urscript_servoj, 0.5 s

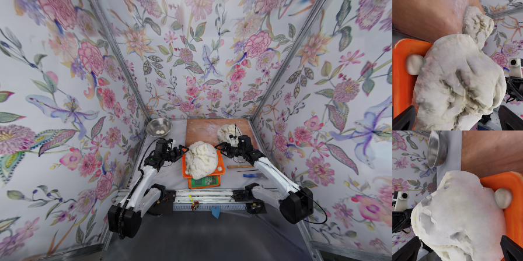R joints 19 63 45 -24 -39 47, 254 -105 205, 36 79 -50, 3 -55 -84, 93. L joints -13 52 41 -31 39 -50, 233 142 204, 44 -74 -52, 7 -54 84, 92. Camera -127 59 893, 63 0 -78, 0 -100 0
servoj([0.3272, 1.0913, 0.7935, -0.4124, -0.6754, 0.8158]) # right
rq_move(1) # right
servoj([-0.2209, 0.9157, 0.7200, -0.5326, 0.6843, -0.8672]) # left
rq_move(2) # left

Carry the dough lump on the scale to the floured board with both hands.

servoj([0.3743, 1.0947, 0.6320, -0.1941, -0.6104, 0.8761]) # right
rq_move(0) # right
servoj([-0.2488, 0.9373, 0.5953, -0.3872, 0.6750, -0.8739]) # left
rq_move(1) # left
